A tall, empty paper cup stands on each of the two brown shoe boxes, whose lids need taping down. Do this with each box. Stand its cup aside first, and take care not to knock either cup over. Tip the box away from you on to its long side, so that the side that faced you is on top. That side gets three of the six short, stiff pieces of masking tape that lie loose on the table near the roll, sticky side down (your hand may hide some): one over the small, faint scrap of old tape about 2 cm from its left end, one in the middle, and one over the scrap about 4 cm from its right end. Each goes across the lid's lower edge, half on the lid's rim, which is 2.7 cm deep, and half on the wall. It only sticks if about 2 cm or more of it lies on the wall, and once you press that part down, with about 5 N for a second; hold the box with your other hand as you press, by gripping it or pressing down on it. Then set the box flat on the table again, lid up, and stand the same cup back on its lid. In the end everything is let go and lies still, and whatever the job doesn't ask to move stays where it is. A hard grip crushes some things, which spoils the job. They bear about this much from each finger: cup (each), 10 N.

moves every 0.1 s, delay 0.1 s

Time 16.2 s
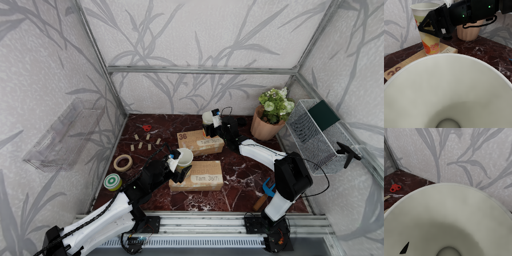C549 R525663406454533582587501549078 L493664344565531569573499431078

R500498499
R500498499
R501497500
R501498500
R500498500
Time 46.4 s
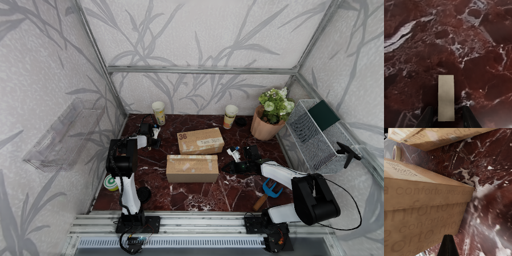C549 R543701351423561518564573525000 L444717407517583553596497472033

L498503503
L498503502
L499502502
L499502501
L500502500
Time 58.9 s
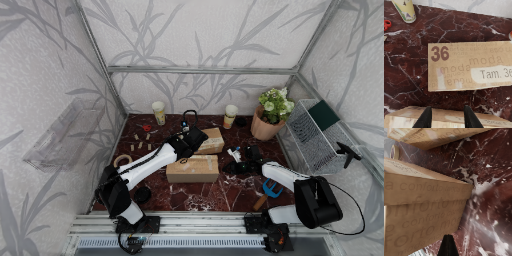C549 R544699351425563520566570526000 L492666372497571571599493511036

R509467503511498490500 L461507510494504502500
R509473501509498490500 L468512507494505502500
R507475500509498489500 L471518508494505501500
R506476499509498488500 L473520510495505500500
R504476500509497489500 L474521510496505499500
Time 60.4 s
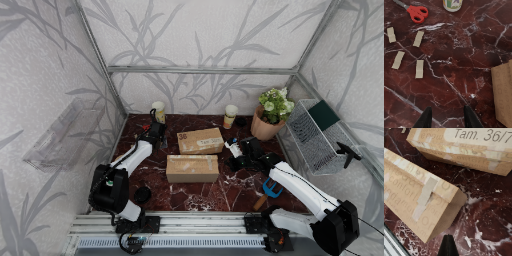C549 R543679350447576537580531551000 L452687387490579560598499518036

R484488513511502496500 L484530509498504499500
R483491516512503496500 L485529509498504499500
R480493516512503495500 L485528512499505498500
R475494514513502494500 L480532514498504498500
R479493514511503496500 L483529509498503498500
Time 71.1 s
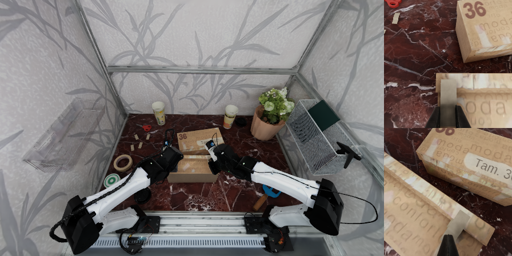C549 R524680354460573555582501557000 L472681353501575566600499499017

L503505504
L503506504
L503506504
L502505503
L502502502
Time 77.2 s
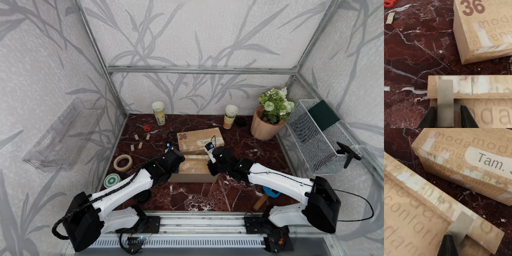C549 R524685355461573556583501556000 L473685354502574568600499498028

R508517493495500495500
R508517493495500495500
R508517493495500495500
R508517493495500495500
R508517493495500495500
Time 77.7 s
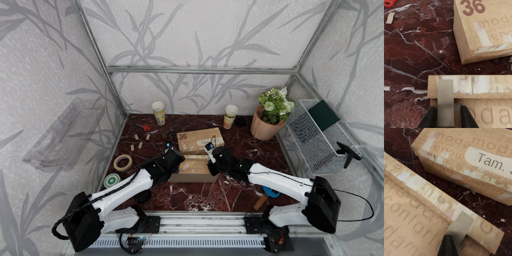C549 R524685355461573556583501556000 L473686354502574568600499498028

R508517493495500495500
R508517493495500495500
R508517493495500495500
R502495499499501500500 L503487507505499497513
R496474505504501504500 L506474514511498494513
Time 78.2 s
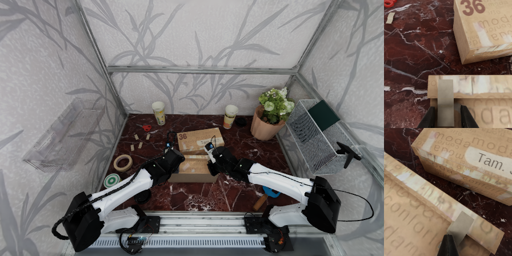C549 R524685355461573556583501556000 L473686354502574568600499498031

R496475505503501504500 L507475514511498494508
R496476505504501504500 L508475515511498494500
R497480504503501504500 L508476515510498494500
R498483503503501503500 L508476515510498494500
R498483503503501503500 L508476515510498494500
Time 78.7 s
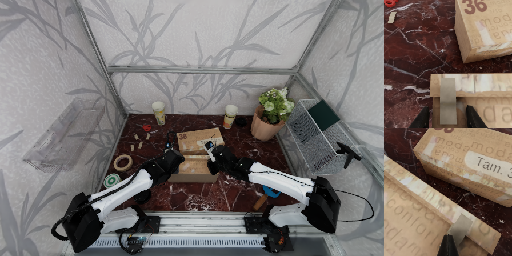C549 R523683355461573556583501556000 L473686354501574567600500498041

R498482504503501503500 L508476515510498494500
R501485496502498509500 L508476515510498494500
R506491487500495515500 L509477514509499493500
R509498478498492519500 L509482508507500494460
R509505476496491521500 L506491501504500496460
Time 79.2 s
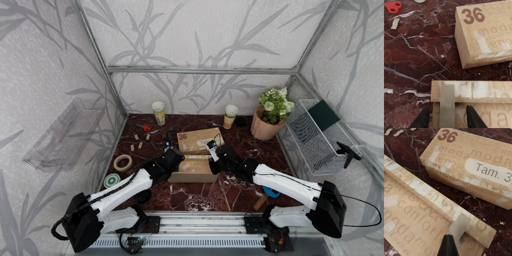C549 R525679353454568557581507558000 L473682356501571571600498500031

R503511480495492514500 L503497498502500498481
R499514485495494507500 L502499498
R497514490495495502500 L500506495498500500500
R499516492495497500500 L499511492495501501500
R501518493495497499500 L498515490494501502500
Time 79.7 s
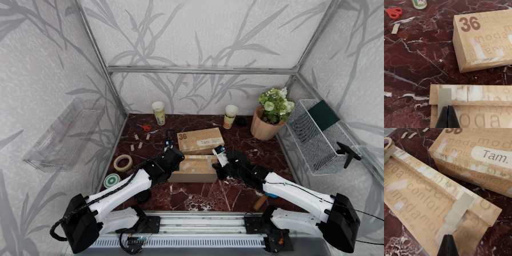C549 R528681348444565551577518561000 L474680356502569573600497500000

R502521494496498498500 L497518489493501502500
R502519495496498498500 L498517490493501502500
R501516496497499499500 L498518489493502502500
R500512497 L498520489492502502500
R500512497 L499522488492502502500
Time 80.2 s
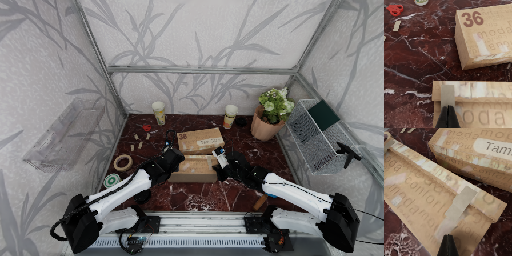C549 R528684347444567549577519561000 L473682355500570571600499500000

R500511498 L499523488492502502500
R499510498 L498524487491502503500
R499508498 L499522488492502502500
R500506499 L500520490493502501500
R501506498 L501518491493502501500
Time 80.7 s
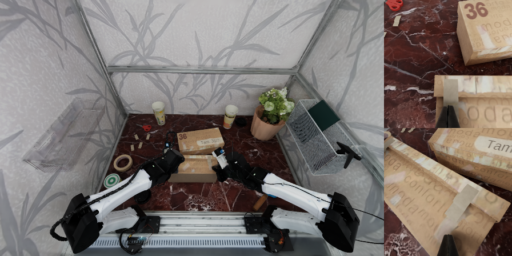C549 R528685346444566549577520561000 L472684354499572569600501500000

R502507498 L501516491494502501500
R502507498 L501515492494502501500
R502506498498500498500 L501515492494502500500
R503506497498500497500 L501513493495501500500
R503506497498500497500 L501513493495501501500
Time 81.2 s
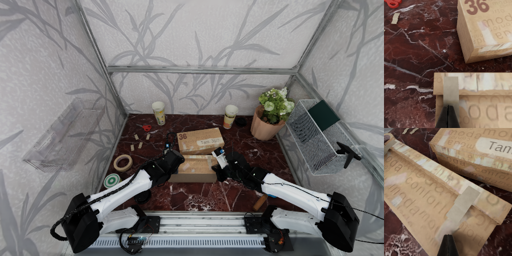C549 R527685347443566549576521562000 L472685353499573568600501499000

R503506497498500497500 L500512494495501501500
R503506497498500497500 L500512494495501501500
R503506497498500497500 L500512494495502501500
R503506498498500498500 L500512493495502501500
R503506498498500498500 L500512494495502501500
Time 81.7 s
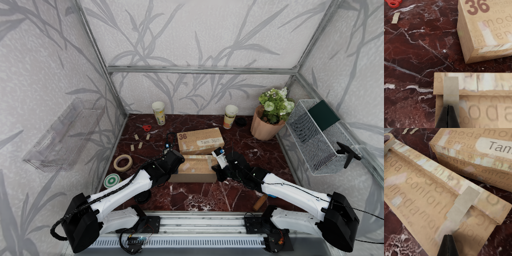C549 R527685347443566549576521562000 L472685353499573568600501500000

R503506497498500497500 L500512494495502501500
R503506497498500497500 L500512494495502501500
R503506497498500497500 L500512494495502501500
R503506497498500498500 L500512494495502501500
R503506497498500498500 L500512494495502501500
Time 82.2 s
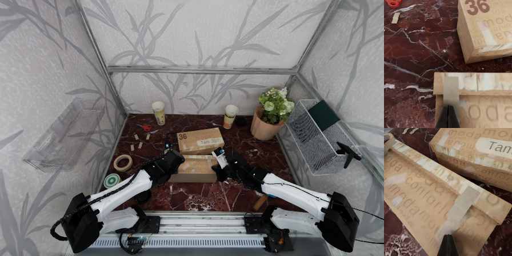C549 R527685347443566549576521562000 L472685353499573568600501500000

R503506497498500497500 L500512494495502501500
R503506497498500497500 L500512494495502501500
R503506497498500498500 L503499501500501499500
R503506497498500498500 L507487510505500496500
R503506497498500497500 L510475517510499493500
R503506497498500497500 L513463525515498490500
R503506497498500498500 L511465523514498491500
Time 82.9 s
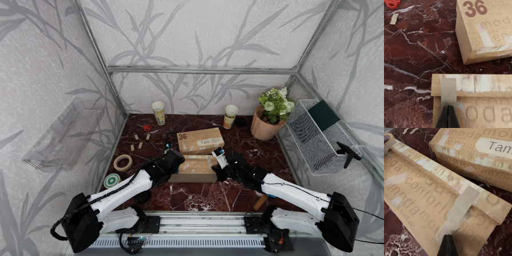C549 R527685347443566549576521562000 L473685354501572569600499500000

R503506498498500498500 L509468519512498493500
R503506497498500497500 L505475514509498496500
R503506497498500497500 L502479512508498497500
R503506497498500497500 L502480511507498498500
R503506498498500497500 L501480511507498498500
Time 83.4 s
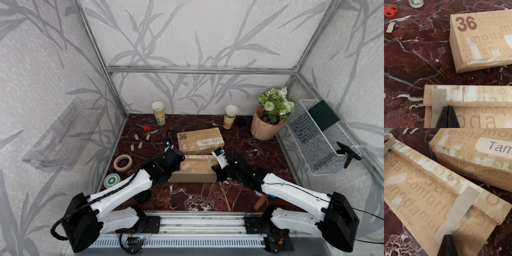C549 R527685347443566549576521562000 L476681357505568573600494500000

R503506497498500498500 L491477520505499499514
R503506497498500498500 L481477527502500500509
R503506497498500497500 L475480530498502501506
R503506497498500497500 L478492529496506502500
R503506497498500497500 L481504527493509502500
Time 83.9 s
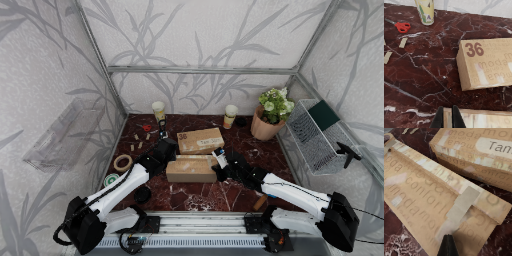C549 R527685347443566549576521562000 L469672367501564577600492505009

R503506497498500498500 L484512523493509502500
R503506497498500498500 L486516524494510501509
R503506497498500497500 L488517525496510500509
R503506497498500497500 L486519528496509500505
R503506497498500497500 L494512521498508499500
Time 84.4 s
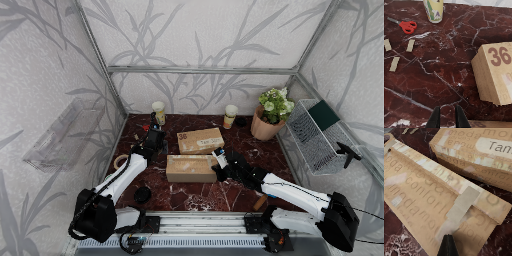C549 R527685347443566549576521562000 L458678377501571570600496503017

R503506498498500498500 L494511522499508499500
R503506497498500497500 L492511524500508499500
R503506497498500497500 L484516530499507499500
R503506497498500498500 L489513522499506499500
R503506498498500498500 L491512522499507499509
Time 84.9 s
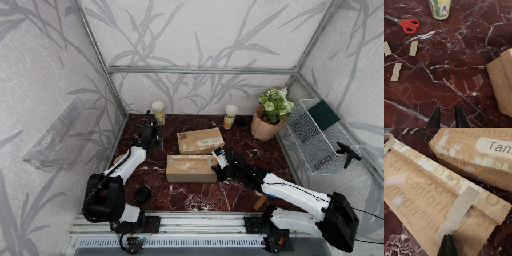C549 R527685347443566549576521562000 L450686386501575566600497501017

R503506497498500497500 L490512525500508499509
R503506497498500498500 L483516531499507499505
R503506497498500498500 L487514523499506499500
R503506497498500497500 L490515522499506499500
R503506497498500497500 L490514524499507499500
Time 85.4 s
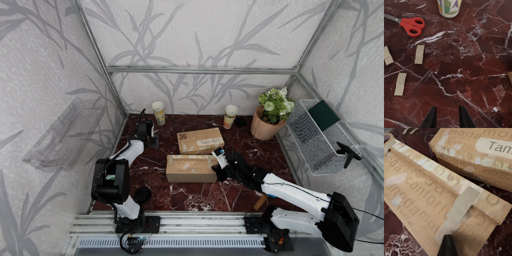C549 R527685347443566549576521562000 L443694395502578563600498498025

R503506497498500497500 L483518530498506499500
R503506497498500498500 L487515521498505499500
R503506497498500498500 L488517520498506499509
R503506497498500497500 L488517521498507499509
R503506497498500497500 L484520527498506499505
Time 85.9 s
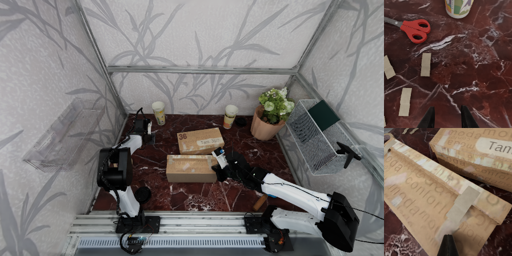C549 R527685347443566549576521562000 L436700404503580560600500496031

R503506497498500497500 L486518520498505499500
R503506498498500498500 L490517515497505498500
R503506498498500498500 L494513513498505498500
R503506497498500497500 L494512513498505498500
R503506497498500497500 L495514508497504498500
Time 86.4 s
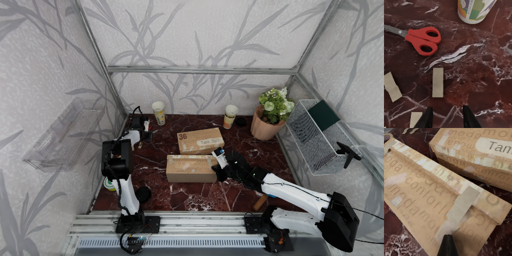C549 R527685347443566549576521562000 L429705413503581559600501493033

R503506497498500497500 L496514505496504498500
R503506497498500498500 L498513503496504497500
R503506497498500498500 L499512502497504497500
R503506497498500497500 L499512501497503497500
R503506497498500497500 L499512501497503497500
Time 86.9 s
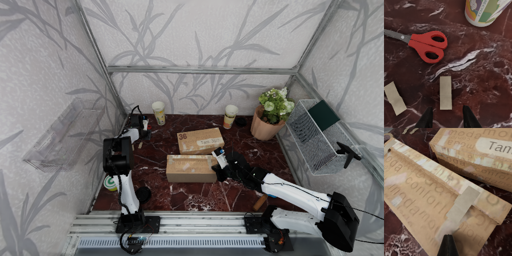C549 R527685347443566549576521562000 L426708417503581558600501492033

R503506497498500498500 L499512503497503497500
R503506498498500498500 L500510501497503497500
R503506497498500497500 L501509498497503497500
R503506497498500497500 L503508496497503497500
R503506497498500498500 L504507496497503497500
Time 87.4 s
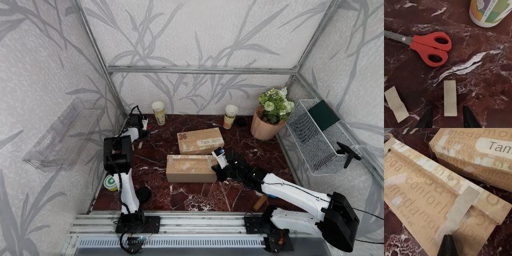C549 R527685347443566549576521562000 L425710419503582558600502492033

R503506497498500498500 L503507496497503497500
R503506497498500497500 L504507496497503497500
R503506497498500497500 L503507497498502497500
R503506497498500498500 L502505497
R503506497498500498500 L502503499
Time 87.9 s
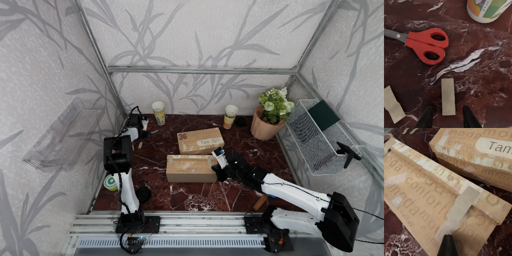C549 R527685347443566549576521562000 L425711418506583556599500490033

R503506497498500497500 L501501499
R503506497498500497500
R503506497498500497500
R503506498498500498500
R503506497498500498500 L499505499499497501500
R503506497498500497500 L498509498499494501500
R503506497498500497500 L498512498499494501500
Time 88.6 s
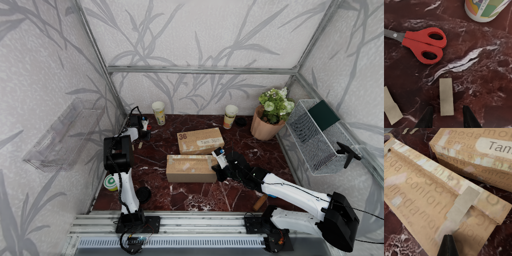C549 R527685347443566549576521562000 L426711418507583556599499489033

R503506497498500498500 L498514498500495500500
R503506497498500498500 L499514499500496500500
R503506497498500497500 L500512500500496501500
R503506497498500497500 L500511501501497501500
R503506497498500497500 L500511501501497501500
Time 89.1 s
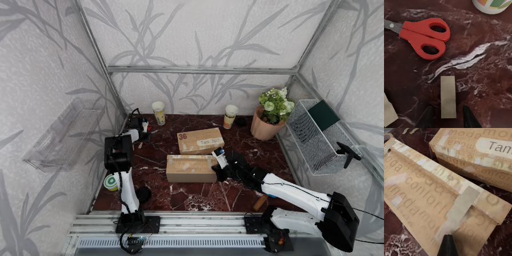C549 R527685347443566549576521562000 L425715417506583555600498492033

R503506498498500497500 L499510500
R503506498498500498500 L500507500
R503506497498500498500 L500504500
R503506497498500497500 L500503500
R503506497498500497500 L500503500
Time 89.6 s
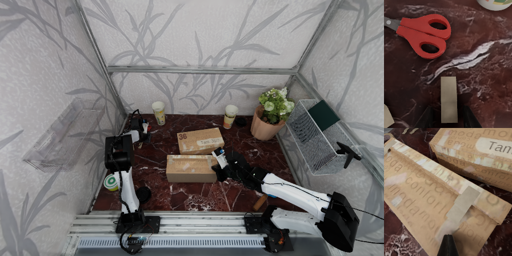C549 R527685347443566549576521562000 L425717417506583556600499492033

R503506497498500497500 L500503499
R503506497498500498500 L500503499
R503506497498500498500 L500502499
R503506497498500497500 L501502498
R503506497498500497500 L502502498
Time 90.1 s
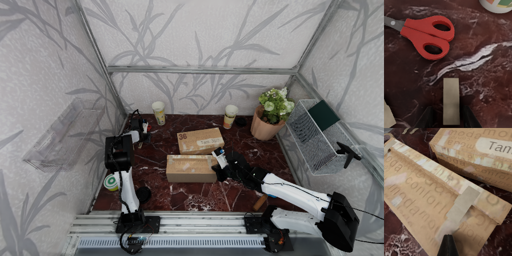C549 R527685347443566549576521562000 L424717418504582557600499494033

R503506497498500497500 L502502498
R503506498498500498500 L502502498
R503506497498500498500 L502502498
R503506497498500497500 L502502498
R503506497498500497500 L502502498
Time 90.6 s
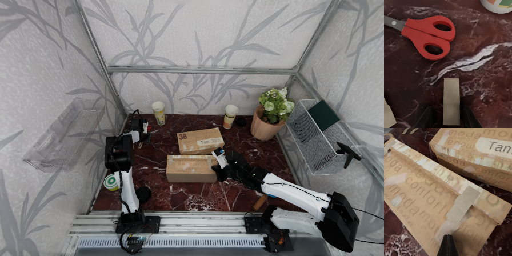C549 R527685347443566549576521562000 L424717418503582557600499495033

R503506497498500497500 L501502498
R503506497498500498500 L501502498
R503506497498500498500 L501502498
R503506497498500497500 L501502498
R503506497498500497500 L501502498
R503506497498500497500 L501502498
R503506498498500498500 L500502498
R503506497498500498500 L501502498
R503506497498500497500 L501502498
R503506497498500497500 L501502498
R503506497498500497500 L501502498
R503506497498500498500 L500502498499500500478
R503506497498500498500 L500502498499500500478
R503506497498500497500 L501502498499501499488
R503506497498500497500 L501501499
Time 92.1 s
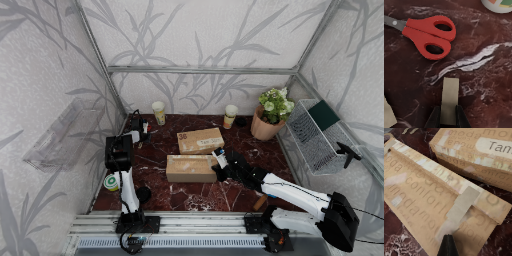C549 R527685347443566549576521562000 L424717418503582557600500495017

R503506497498500497500
R503506498498500497500
R503506497498500498500 L501485500500501499506
R503506497498500497500 L501469500
R503506497498500497500 L501469500
R503506497498500498500 L499470502
R503506498498500498500 L497471506505499502500
R503506497498500497500 L496471510506499502500
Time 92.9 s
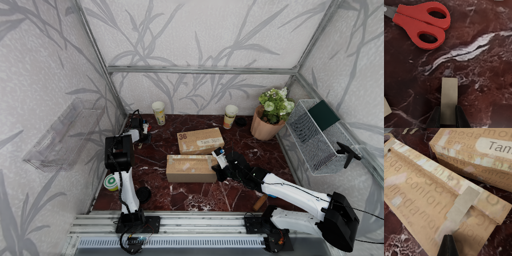C549 R527685347443566549576521562000 L426717415506586551600497494017

R503506497498500497500 L496471511507499502500
R503506497498500498500 L495472513508499503500
R503506498498500498500 L510461502510499503500
R503506497498500497500 L525455489509499502500
R503506497498500497500 L540454475507499501500
